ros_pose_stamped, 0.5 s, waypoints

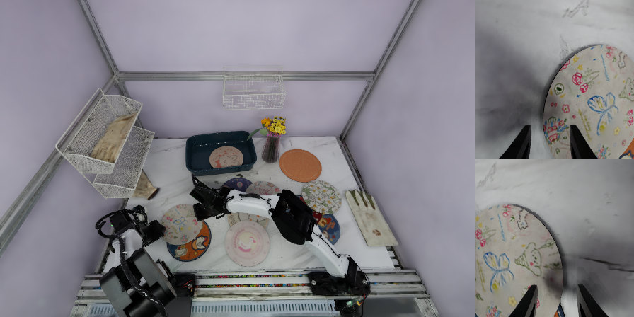R 268 208 28, 20 44 -87, 46 -83 -32, 39. L 192 370 31, 48 -16 -86, 35 -87 35, 35. Camera -131 58 877, 64 -1 -77, -2 -100 0
right_pose: {position: {x: 0.2679, y: 0.2075, z: 0.0284}, orientation: {x: -0.944, y: -0.210, z: -0.153, w: 0.201}}
right_gripper: {position: 0.0387}
left_pose: {position: {x: 0.1921, y: 0.3704, z: 0.0306}, orientation: {x: 0.940, y: 0.219, z: 0.225, w: 0.135}}
left_gripper: {position: 0.0349}

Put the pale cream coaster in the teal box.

right_pose: {position: {x: 0.2675, y: 0.2104, z: 0.0059}, orientation: {x: -0.943, y: -0.208, z: -0.157, w: 0.205}}
right_gripper: {position: 0.0377}
left_pose: {position: {x: 0.1957, y: 0.3701, z: 0.0144}, orientation: {x: 0.939, y: 0.216, z: 0.234, w: 0.130}}
left_gripper: {position: 0.0350}
